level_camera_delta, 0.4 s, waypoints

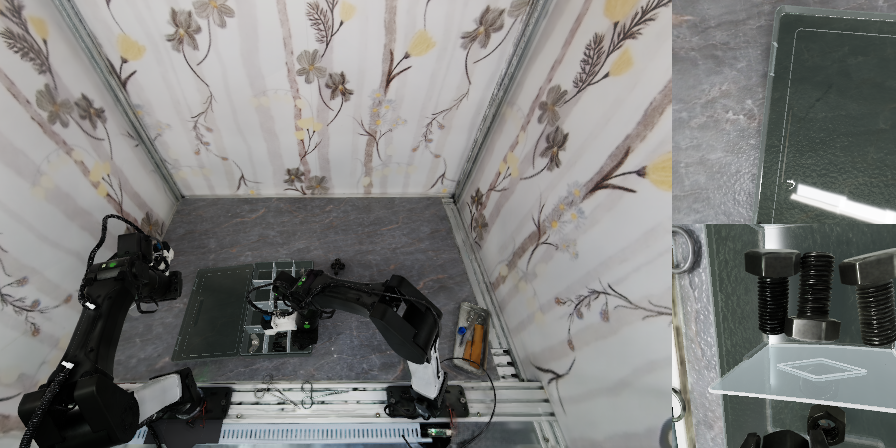R -98 836 268, -19 95 -26, -2 26 96, 21. L -441 725 366, -5 95 32, 99 0 16, 20. Camera 887, 0 77 64, 100 0 0

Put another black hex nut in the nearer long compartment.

R484511500498499506479 L500500500500500500499
